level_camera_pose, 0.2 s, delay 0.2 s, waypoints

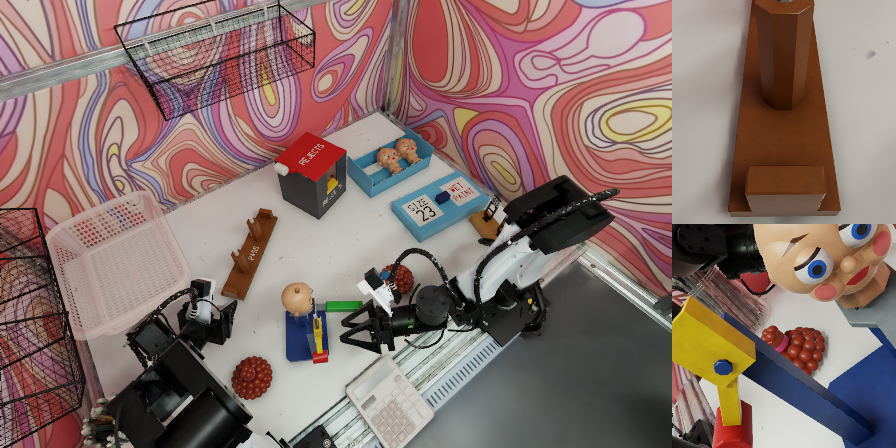R 15 691 230, -98 19 -10, 6 67 74, 55. L -275 755 316, 21 46 86, 97 -1 -23, 58. Camera 805, -1 81 58, 100 1 0
R504673308402519490506567574055 L431689329521546586597499477058

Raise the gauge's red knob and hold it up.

R501673296401513493508587549056 L431689329522546586597499476059
